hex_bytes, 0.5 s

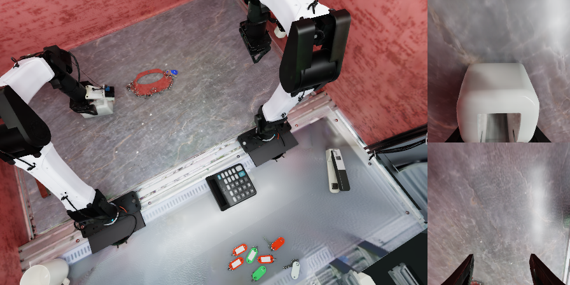R 121 553 493, 7 100 2, 32 0 -95, 60. L -477 682 362, -1 100 -1, 18 -1 -98, 53. Camera 714, -2 95 30, 100 2 0

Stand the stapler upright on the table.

9D396381E7B07B8B9861D7FD7FD80580A8057F712A
